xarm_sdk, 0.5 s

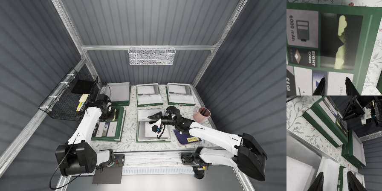R 223 18 184, 24 87 -43, 63 20 75, 37. L 266 325 143, 18 0 -98, 6 -100 1, 29. Camera -46 68 798, 63 0 -78, -1 -100 -1
right.set_servo_cartesian([223.3, 17.9, 183.9, 119.5, -30.0, 149.0])
right.set_gripper_position(344)
left.set_servo_cartesian([266.3, 325.4, 143.4, 179.2, -10.4, 3.6])
left.set_gripper_position(272)

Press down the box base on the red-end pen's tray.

right.set_servo_cartesian([232.8, -147.5, 141.3, 168.0, -38.7, 103.7])
right.set_gripper_position(342)
left.set_servo_cartesian([269.4, 328.4, 120.7, 179.7, -11.4, 4.7])
left.set_gripper_position(278)
